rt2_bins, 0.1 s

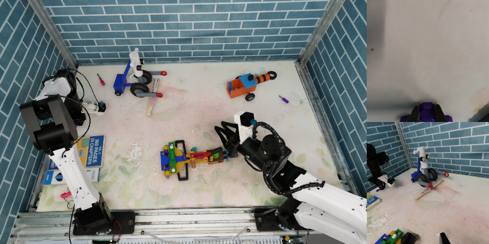R 257 -90 198, 74 66 -11, 64 -75 -18, 27. L 400 471 15, -6 16 -98, -95 -31 1, 17. Camera -100 31 833, 51 0 -86, -2 -100 -1

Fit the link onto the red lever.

0 128 128 128 128 128 128 183 122 123 135 128 126 129 244
